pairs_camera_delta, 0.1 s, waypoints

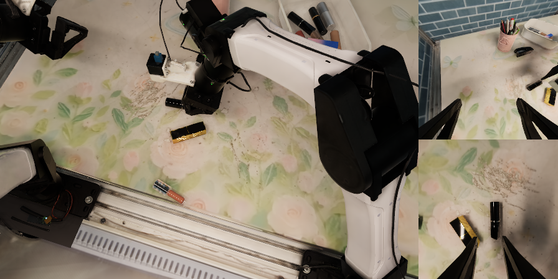R -33 -79 736, -35 34 87, 22 -87 43, 42. L -271 -218 652, 48 -31 82, 80 55 -26, 92. Camera 694, 0 -40 -91

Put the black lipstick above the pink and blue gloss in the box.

R: position x=-14 y=-19 z=-14 rotation rx=+3.1 ry=-3.6 rz=+2.3 grip=+1 | L: position x=+1 y=+0 z=+0 rotation rx=-0.2 ry=+0.3 rz=+0.2 grip=-1
